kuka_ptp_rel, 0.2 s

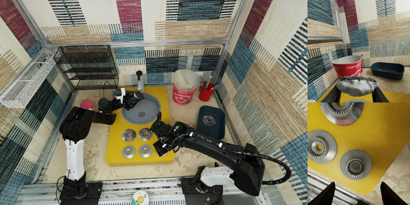R joints 52 69 54 -60 7 20, 164 -125 126, 24 13 -96, 51 -86 1, 71. L joints -19 124 66 87 56 -14, 425 9 237, 20 -94 27, -96 -25 -16, 45. Camera -147 -75 853, 64 -1 -77, -4 -100 -2

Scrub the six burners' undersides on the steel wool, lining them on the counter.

R: PTP_REL {A1 0.00, A2 0.10, A3 0.12, A4 0.03, A5 0.00, A6 -0.01}
L: GRIP(40.5)
